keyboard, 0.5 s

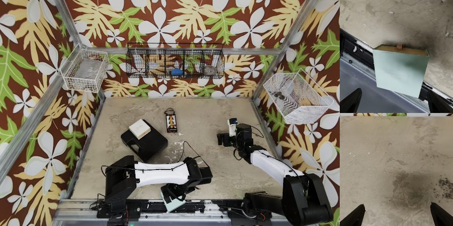R 320 783 470, -11 66 75, 99 5 10, 94. L 21 800 168, -23 97 -11, 86 26 43, 94. Camera 883, 0 78 63, 100 0 0

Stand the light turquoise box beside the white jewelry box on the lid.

L> f30 w2 i1 l3
